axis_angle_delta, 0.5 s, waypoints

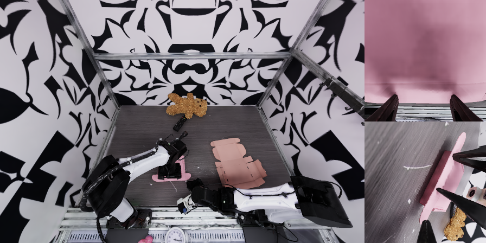R 137 27 72, 55 51 -66, 48 45 75, 0. L 172 120 56, -15 0 -99, 2 -100 0, 69. Camera -48 65 802, 62 -1 -78, -1 -100 0

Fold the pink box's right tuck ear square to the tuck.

right position: -0.5 -0.7 -1.2; rotation: -0.65 0.37 0.66 3.8
left position: -0.4 -0.1 0.5; rotation: -0.83 0.41 0.38 0.3; gripper: 7.0
